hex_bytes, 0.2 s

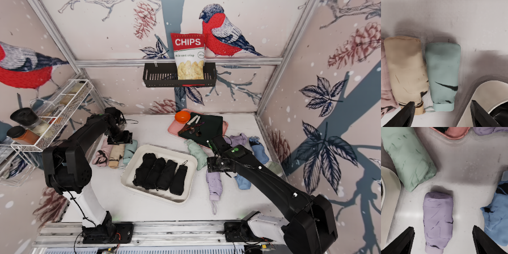R 133 667 308, -2 95 31, 100 0 6, 70. L -382 690 462, -1 98 18, 100 0 5, 67. Camera 797, 0 77 64, 100 1 0

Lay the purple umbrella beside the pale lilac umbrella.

9BF9D68A17EB72D4E231D67F7C76417EC96F8413BA
